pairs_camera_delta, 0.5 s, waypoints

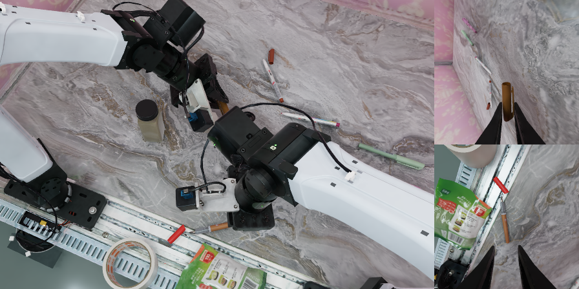R 31 119 630, -24 46 86, -9 -89 45, 36. L 5 -88 726, 65 38 66, -75 49 45, 16. Camera 703, 0 -44 -90

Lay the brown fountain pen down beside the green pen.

R: position x=-16 y=+14 z=+24 rotation rx=+1.0 ry=-4.0 rz=-6.9 grip=+1 | L: position x=+3 y=-4 z=-7 rotation rx=+0.9 ry=+2.0 rz=-0.1 grip=-16
